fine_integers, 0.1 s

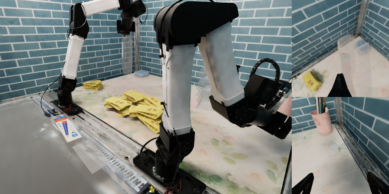R 347 -468 96, 89 -25 -37, -31 -95 -10, 92. L 423 343 323, 42 69 -58, 82 -57 -9, 1. Camera -292 -502 377, 67 63 -39, 68 -73 0
34684,-46801,9641,24780,-4779,17010,9240,42322,34301,32346,-21796,-10755,-10541,135

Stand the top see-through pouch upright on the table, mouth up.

34674,-46778,9614,24774,-4781,16994,9240,40780,37402,31350,-21402,-12630,-9514,0
